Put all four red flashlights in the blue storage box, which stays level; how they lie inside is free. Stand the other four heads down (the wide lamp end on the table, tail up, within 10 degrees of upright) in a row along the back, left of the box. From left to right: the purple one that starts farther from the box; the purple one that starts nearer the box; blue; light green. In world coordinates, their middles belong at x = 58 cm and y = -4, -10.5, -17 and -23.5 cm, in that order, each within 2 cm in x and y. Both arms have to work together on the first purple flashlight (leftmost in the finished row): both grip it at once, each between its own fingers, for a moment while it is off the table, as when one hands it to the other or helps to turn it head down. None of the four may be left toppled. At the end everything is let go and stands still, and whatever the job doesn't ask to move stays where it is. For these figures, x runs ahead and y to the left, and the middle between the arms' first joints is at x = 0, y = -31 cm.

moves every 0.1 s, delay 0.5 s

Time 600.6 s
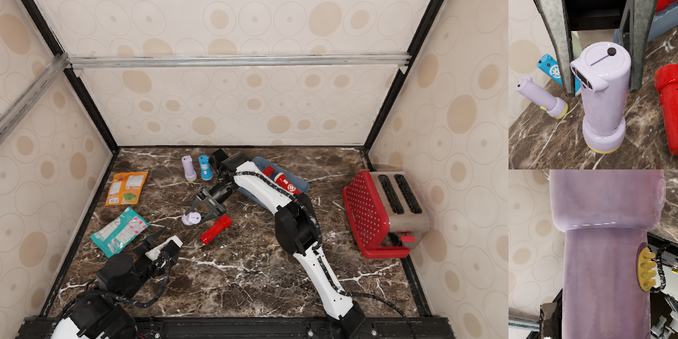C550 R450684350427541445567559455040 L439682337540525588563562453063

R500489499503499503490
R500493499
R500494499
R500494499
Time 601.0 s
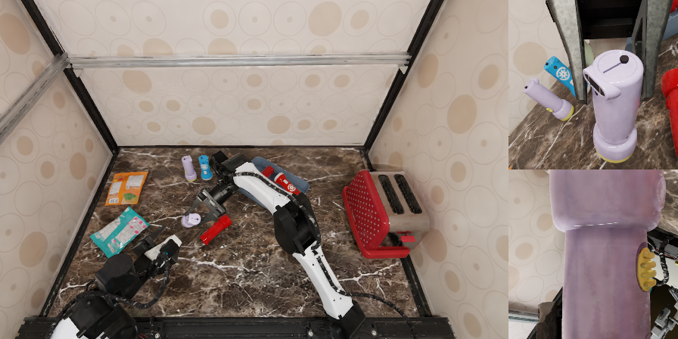C550 R449683349427537443566558453040 L439681338539523589564563456063

R500494499
R501496499
R500497499
R500498500
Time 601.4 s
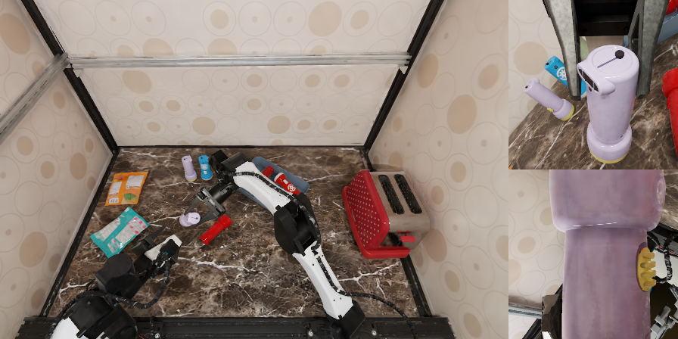C550 R449682349426536443565560454040 L439681338539523589564563456063

hold
hold
hold
hold
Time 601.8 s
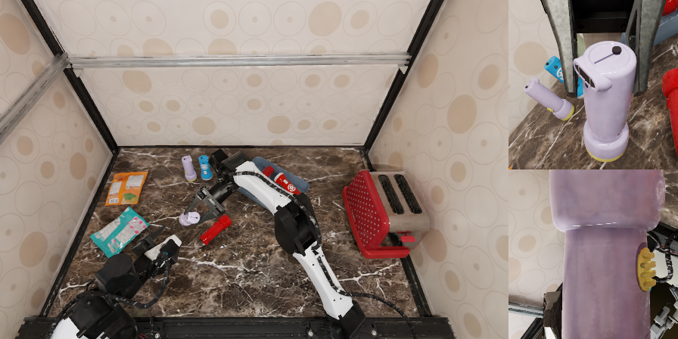C550 R449681349426536443565561455040 L439681338539523589564563456063

hold
hold
hold
hold
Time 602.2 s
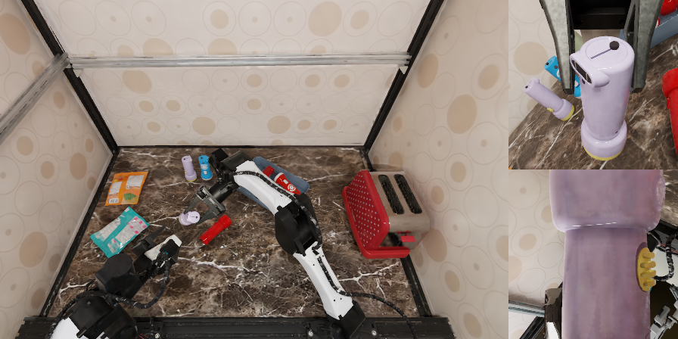C550 R449680349426536443565561455040 L439681338539523589564563456063

L506493507
L511486514
L517488526499500498500
L521484534501500495500
L519487535504500493500
L517487533506500491500
L515484528508501490500
L512482521508501491500
L510484517507501492500
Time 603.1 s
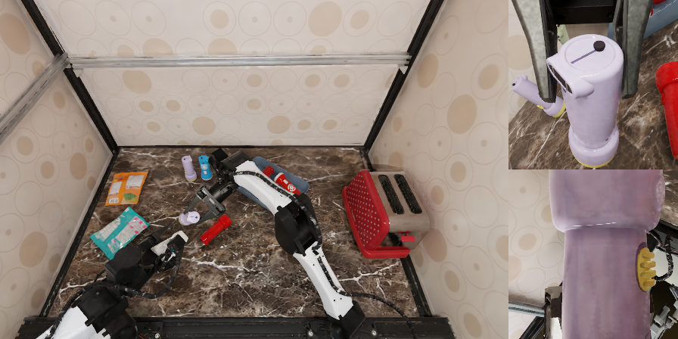C550 R449680349426536443565561455040 L442684342538530587561563452063

L508487514506501493500
L506493513504500494500
L505496511503500495500
L504496510503500495500
